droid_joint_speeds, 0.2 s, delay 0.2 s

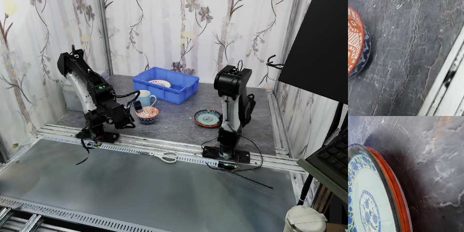R joints -20 72 11 3 -47 24, 235 -261 17, 57 56 -60, -22 -59 -77, 11. L joints -121 53 29 -60 -42 -53, 31 135 85, 55 -42 -72, -81 -47 -34, 32. Camera -883 -285 732, 83 20 -52, 23 -97 0

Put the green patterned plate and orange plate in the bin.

[0.00, -0.80, 0.43, -1.19, 0.03, 0.02, 1.00, 0.00, 0.00, 0.00, 0.00, 0.00, 0.00, 0.66]
